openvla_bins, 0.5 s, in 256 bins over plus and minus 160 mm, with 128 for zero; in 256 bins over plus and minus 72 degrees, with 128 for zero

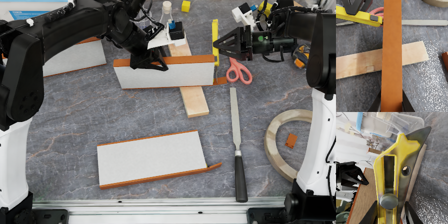R 144 -183 848, -96 4 29, 30 17 94, 36. L -12 -126 786, 61 39 69, -1 87 -49, 22. Camera 727, 2 -50 -87

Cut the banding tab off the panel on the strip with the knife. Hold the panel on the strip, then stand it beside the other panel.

127 129 128 128 128 128 0 128 128 128 128 128 128 0
